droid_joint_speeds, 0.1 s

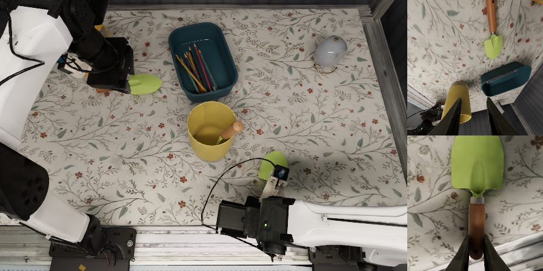R joints 81 89 44 -49 19 102, 83 -101 22, 30 -11 -95, -35 -94 0, 23. L joints -9 99 97 -78 11 -94, 340 219 194, 11 -21 -97, 99 -10 14, 44. Camera 0 37 726, 37 1 -93, 2 -100 -1

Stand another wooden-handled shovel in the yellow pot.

[-0.14, -0.32, 0.07, -0.18, -0.22, -0.07, 0.86, 0.00, 0.00, 0.00, 0.00, 0.00, 0.00, 0.53]
